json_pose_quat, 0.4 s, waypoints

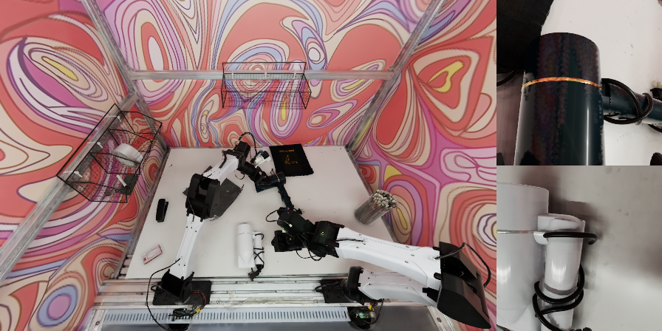R 146 -35 88, 16 49 -86, 14 -87 -47, 0. L 461 -27 69, -10 -81 -58, -82 -26 51, 89. Camera -60 62 799, 64 0 -77, -1 -100 -1
{"right": {"position": [0.146, -0.035, 0.088], "rotation": [0.248, -0.963, -0.049, -0.098], "gripper": 0.000}, "left": {"position": [0.461, -0.027, 0.069], "rotation": [0.425, 0.776, -0.433, 0.172], "gripper": 0.089}}

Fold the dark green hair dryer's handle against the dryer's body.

{"left": {"position": [0.463, -0.032, 0.039], "rotation": [0.416, 0.784, -0.430, 0.164]}}
